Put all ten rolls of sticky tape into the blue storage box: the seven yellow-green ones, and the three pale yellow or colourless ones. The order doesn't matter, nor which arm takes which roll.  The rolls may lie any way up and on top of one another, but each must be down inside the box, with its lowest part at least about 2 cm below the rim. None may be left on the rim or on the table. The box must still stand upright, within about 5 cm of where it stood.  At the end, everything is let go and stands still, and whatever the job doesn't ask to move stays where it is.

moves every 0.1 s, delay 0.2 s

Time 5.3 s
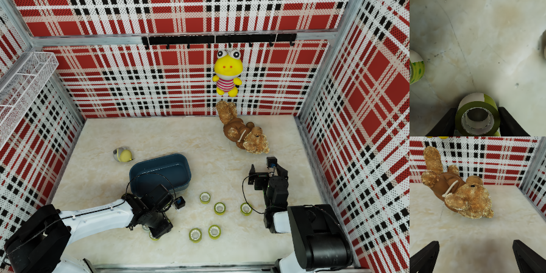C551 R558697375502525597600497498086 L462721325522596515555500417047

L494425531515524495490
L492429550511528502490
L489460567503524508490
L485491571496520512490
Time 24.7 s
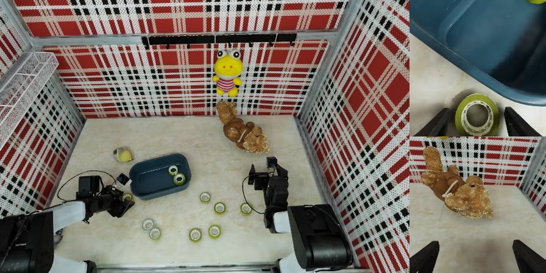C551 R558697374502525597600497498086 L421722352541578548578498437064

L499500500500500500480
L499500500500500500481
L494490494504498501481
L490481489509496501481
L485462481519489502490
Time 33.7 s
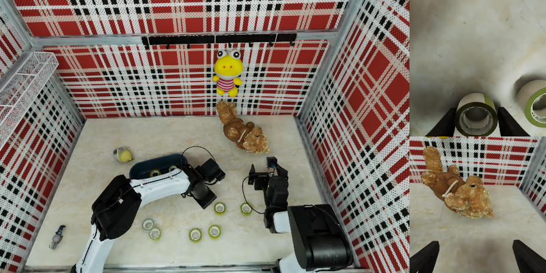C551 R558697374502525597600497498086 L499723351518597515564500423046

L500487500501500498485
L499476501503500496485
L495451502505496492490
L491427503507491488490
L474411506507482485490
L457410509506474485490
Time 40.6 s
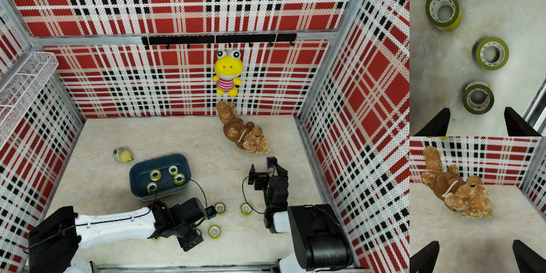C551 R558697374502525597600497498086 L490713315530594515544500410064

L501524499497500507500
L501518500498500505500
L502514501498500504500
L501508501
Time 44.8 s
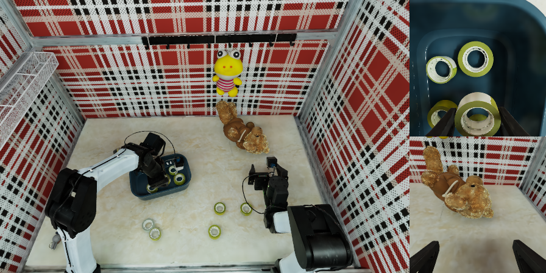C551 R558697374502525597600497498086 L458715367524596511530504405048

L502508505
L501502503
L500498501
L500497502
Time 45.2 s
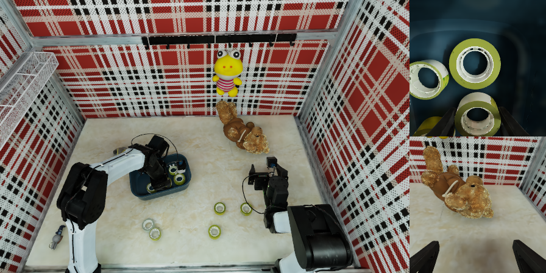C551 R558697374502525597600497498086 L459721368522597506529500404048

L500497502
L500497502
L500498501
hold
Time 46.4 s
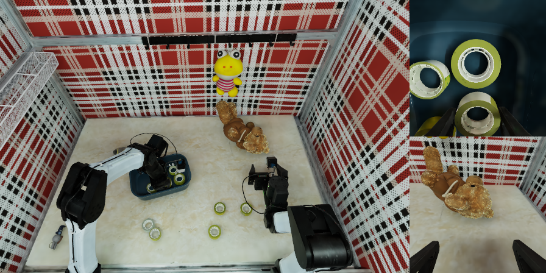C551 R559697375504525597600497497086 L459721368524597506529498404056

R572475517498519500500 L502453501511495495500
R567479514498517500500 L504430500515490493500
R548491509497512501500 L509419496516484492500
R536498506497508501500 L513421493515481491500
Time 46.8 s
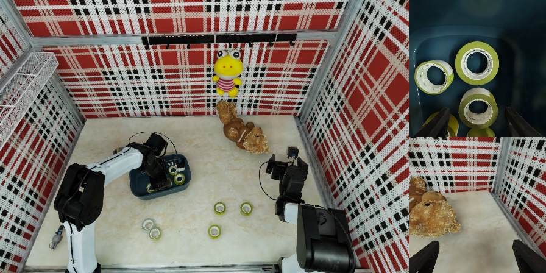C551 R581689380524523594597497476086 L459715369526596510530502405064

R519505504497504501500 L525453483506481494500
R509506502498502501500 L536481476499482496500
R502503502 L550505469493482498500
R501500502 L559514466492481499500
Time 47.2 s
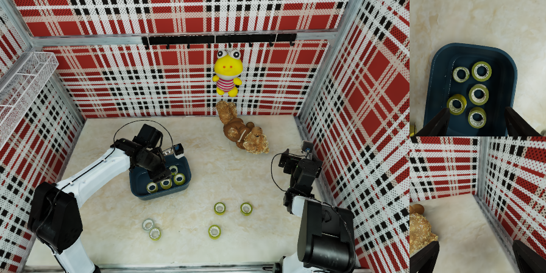C551 R592687382533524591594496467086 L465693367532591527544511411064

R501500502 L564521466492481500500
R501500502 L565525468493481501500
R501500502 L564526471495486502500
L563525473497491502500
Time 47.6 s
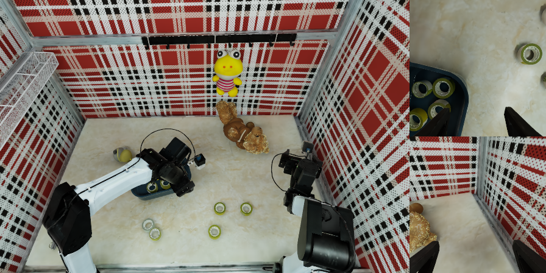C551 R592687382533524591594496467086 L485698353531593520552502414064

L555524477499496502500
L546524480500500502500
L530521487501500503500
L520519494502500503500
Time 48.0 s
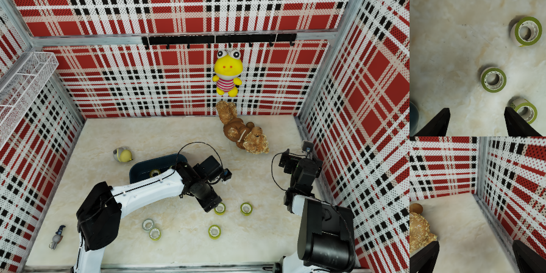C551 R592687382533524591594496467086 L506707342528595515553497415064

L509511500503498502500
L504505503503497501500
L502501504504497501500
L502500505504497501500
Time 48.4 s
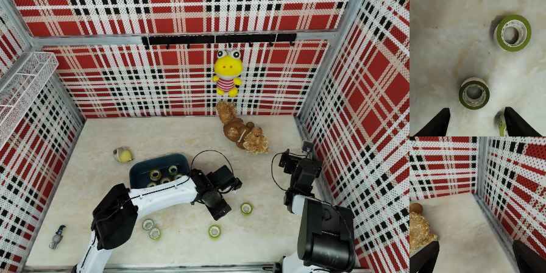C551 R592687382533525591594497467086 L513713338526596512550497414064

L503500505504497500500
L502500505504497500500
L502501504503498500500
L502501502
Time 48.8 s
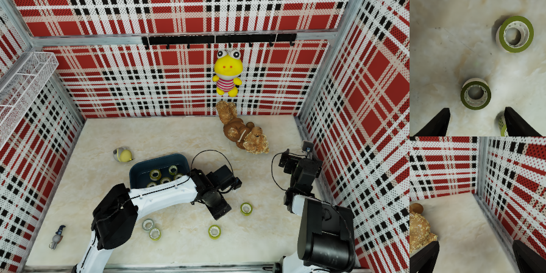C551 R592687382533525591594497467086 L512713339526596513552498414064

L502501501
L501501499
L501501499
hold
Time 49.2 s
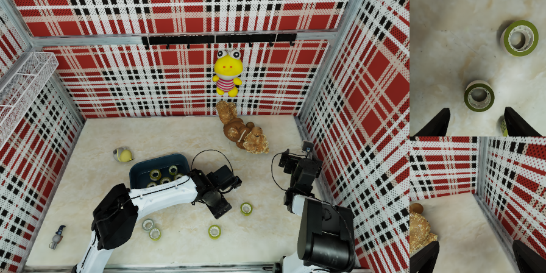C551 R592687382533525591594497467086 L513712340526595516553500415064

hold
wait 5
L500510499499500502500
L501518499498500503500
L502523499497500504500
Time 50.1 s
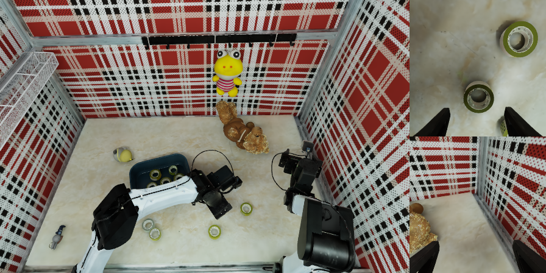C551 R592687382533525591594497467086 L513713340526595516553500415064

L503522500497500504500
L505514502
L505508502499500501500
L504502501
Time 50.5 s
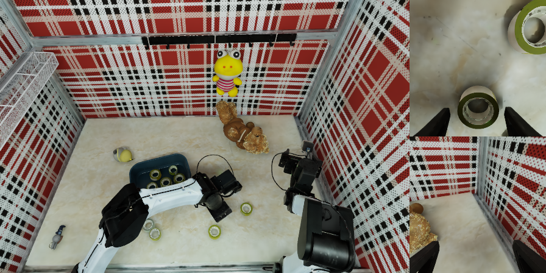C551 R592687382533525591594497467086 L513721340520597513553500415064

L504498501
L502498500
L501498500
L501498500
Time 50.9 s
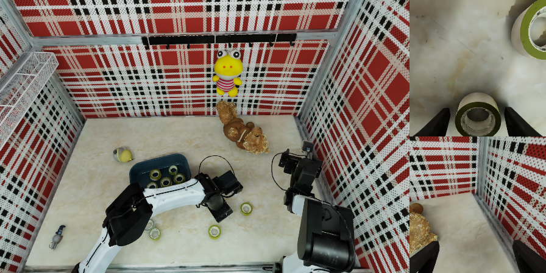C551 R592687382533525591594497467086 L513723340520597512553500415064

L500498500
hold
hold
hold
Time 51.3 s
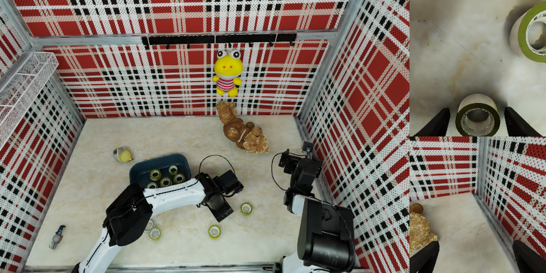C551 R592687382533525591594497467086 L514723340520597513553500415064

hold
hold
hold
hold
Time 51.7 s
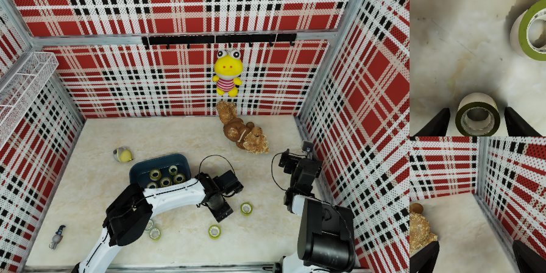C551 R592687382533525591594497467086 L514723340520597512553500415064

L500500500500500500463
L500500500500500500463
L500499500500500500480
L500499500500500499483
L500488501502500498483
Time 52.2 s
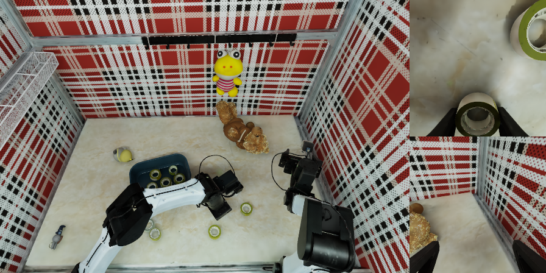C551 R592687382533525591594497467086 L514723340520597512553500415046

L499477502503500496483
L491455508506504493490
L484434513508508490490
L469421524510513489490
L456420537511516490490
L441440544511519495490
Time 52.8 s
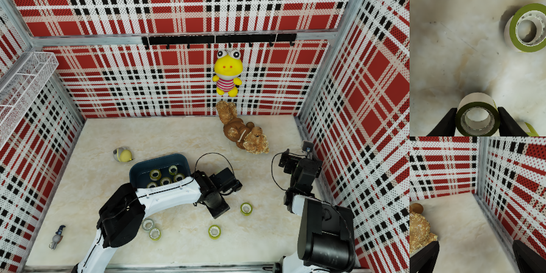C551 R592687382533525591594497467086 L511714341524596515550501413046

L434459542509522500490
L432476538508522503490
L433482536507522503490
L442497532503520503490
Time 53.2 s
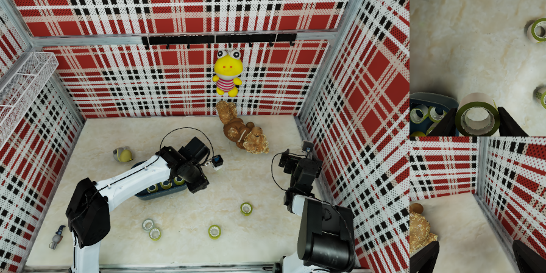C551 R592687382533525591594497467086 L494696358532592521540507409046

L450510528500517503490
L470528518495513504490
L487545512491510505490
L498551504490507504490
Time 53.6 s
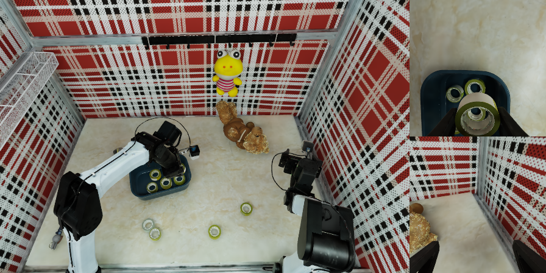C551 R592687382533525591594497467086 L473697371529594519529510405046

L503546500490506503490
L504529499494504501490
L506518501496504499490
L505507500498503498490
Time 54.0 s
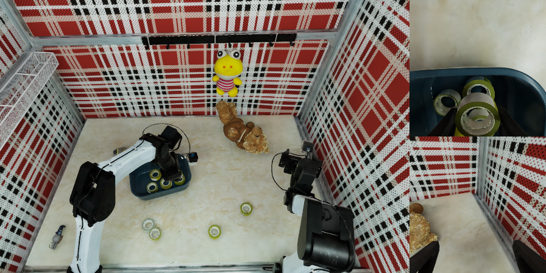C551 R592687382533525591594497467086 L470714373522597507524501403046

L505501501499503497490
L505498499500502497490
L504498499500502497490
L504498499500502498490
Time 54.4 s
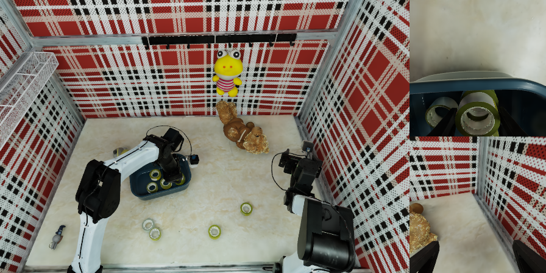C551 R592687382533525591594497467086 L471717373522598504523499403046

L503499500500502498490
L503498500
L502499500
L502499500
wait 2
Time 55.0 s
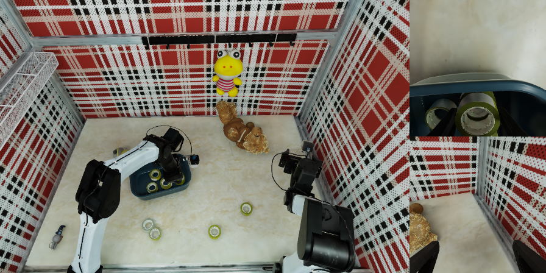C551 R592687382533525591594497467086 L471717373523597504522499402046

hold
hold
L500498500500500500520
L499497500500500500520
L500486500502500498516
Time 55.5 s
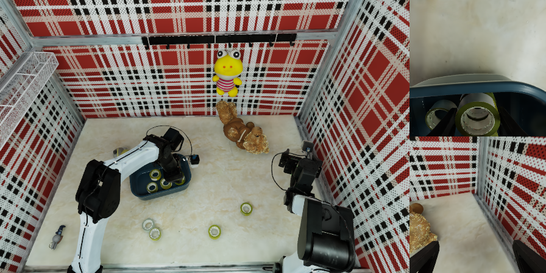C551 R592687382533525591594497467086 L472717373524597504521499402047

L500475500505500497500
L502450499510495494500
L503425498515490491500
L506414493517484488500
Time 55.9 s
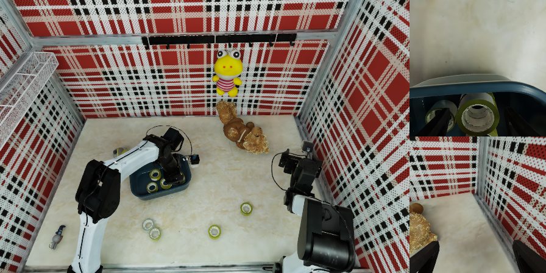C551 R592687382533525591594497467086 L472716373524597505521499402064

L509417488517481487500
L518453472509481491500
L524487460501482494500
L532514447495482497500
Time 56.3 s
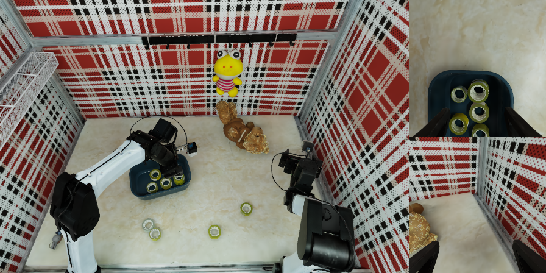C551 R592687382533525591594497467086 L475691370535591523532512406064

L535523440493481497500
L537521439495482496500
L539515441497482495500
L539514445498488496500
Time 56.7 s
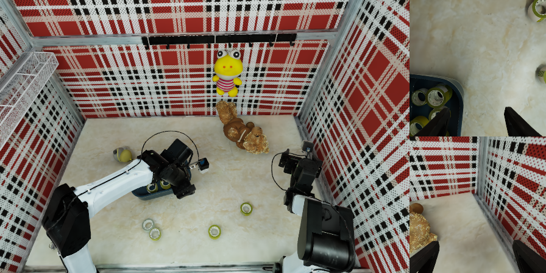C551 R592687382533525591594497467086 L486697349533592519541505409064

L539517447499493498500
L533520454499498501500
L527527460499502504500
L516531475499501506500
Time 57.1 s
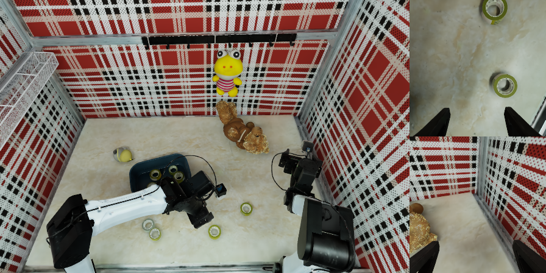C551 R592687382533525591594497467086 L501703327535593515542499409064

L510528487500499506500
L505515499502497503500
L503505506503496501500
L502499508504496500500
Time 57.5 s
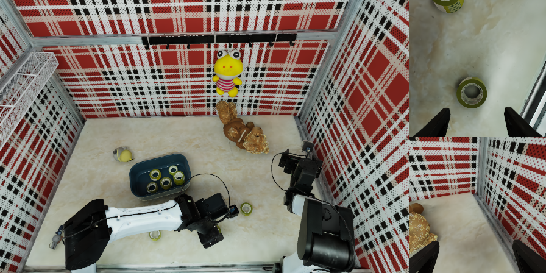C551 R592687382533525591594497467086 L507712315530595508536497407064

L502498509504496500500
L501498508504496500500
L501499508503496500500
L501500506503497500500
L501500505
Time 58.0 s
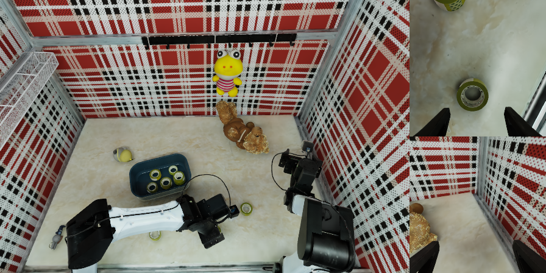C551 R592687382533525591594497467086 L507713316529595510538498407064

L500500503
hold
hold
hold
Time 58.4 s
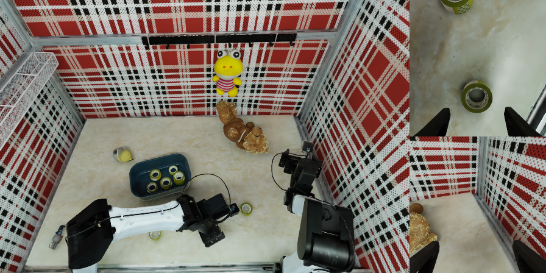C551 R592687382533525591594497467086 L507712317529595513540500408064

hold
L501509500499500502500
L501518500498500504500
L501524501497500505500
L500524500497500505500
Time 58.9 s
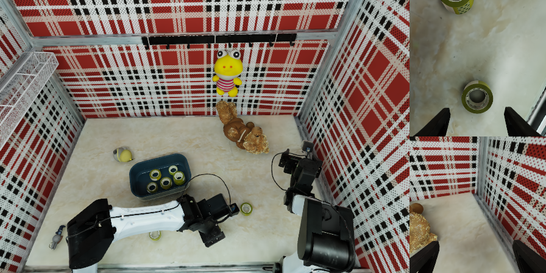C551 R592687382533525591594497467086 L508714318528595513540500408064

L501518500498500504500
L503513500
L502507500
L501503500
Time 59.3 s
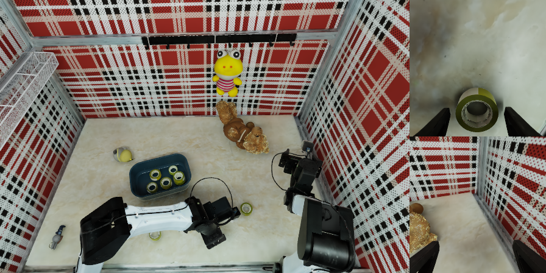C551 R592687382533525591594497467086 L508721318523597510540500408064

hold
hold
hold
hold
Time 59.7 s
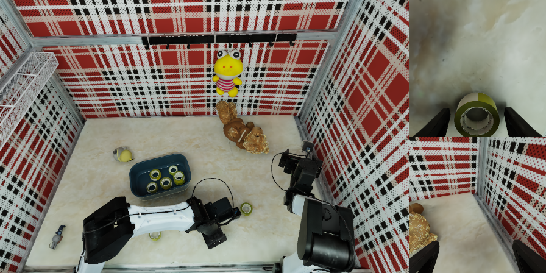C551 R592687382533525591594497467086 L508722318523597510540500408064

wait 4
L499501499499500501463
L499501499499500501463
L499500499499500501481
L498499499499500501482
L497488502500500498482
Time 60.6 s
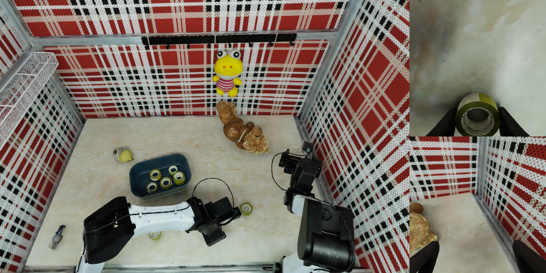C551 R592687382533525591594497467086 L509722318523597510540500408047

L495478505502499495482
L486461521503491492490
L476445536505483490490
L465439554505474489490
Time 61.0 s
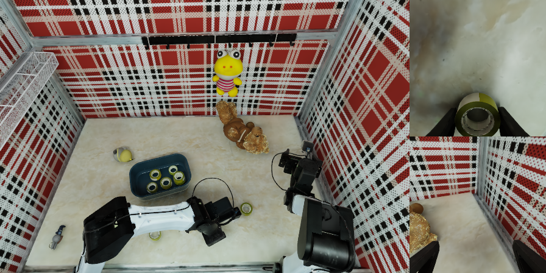C551 R592687382533525591594497467086 L508722318523597510541500409047

L458443561504469490490
L452455565502464493490
L451461566501461495490
L453461567502459495490
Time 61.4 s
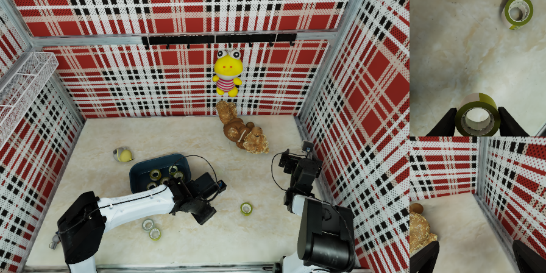C551 R592687382533525591594497467086 L498706335529594521563498422047

L453460568503458494490
L451464567503459494490
L450471566502461495490
L453481561501466496490
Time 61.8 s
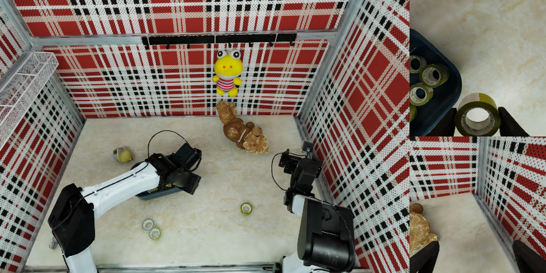C551 R592687382533525591594497467086 L484695358523592533589494455047

L457487555501470497490
L466511539496476501490
L474532528493481504490
L482553515489487507490
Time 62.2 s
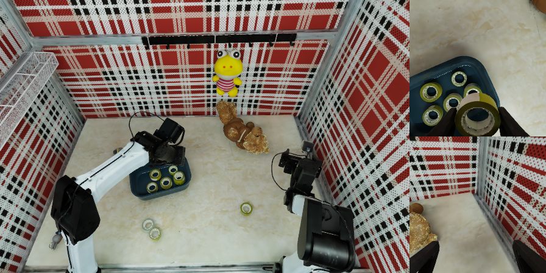C551 R592687382533525591594497467086 L471688379515590542599489488047

L486563507487491509490
L490554504489495508490
L492542504492496507490
L493527504495497505490
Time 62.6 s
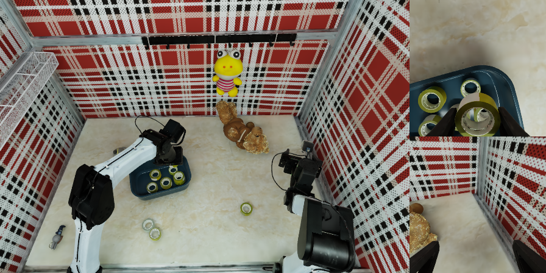C551 R592687382533525591594497467086 L466705383504595531600495502047

L493519504497498504490
L493513502498499503490
L493513500498499503490
L494513498498499503490
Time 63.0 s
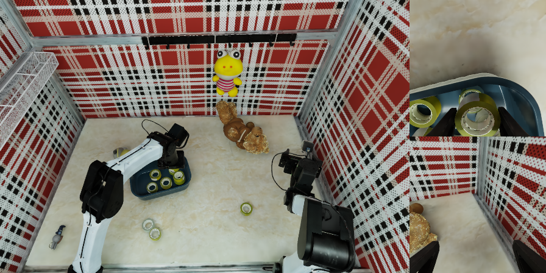C551 R592687382533525591594497467086 L466713385501597526600498504047

L494513498498499503490
L494513498498499503490
L494513498498499503490
L494512498497499503490
L495512496497500502490
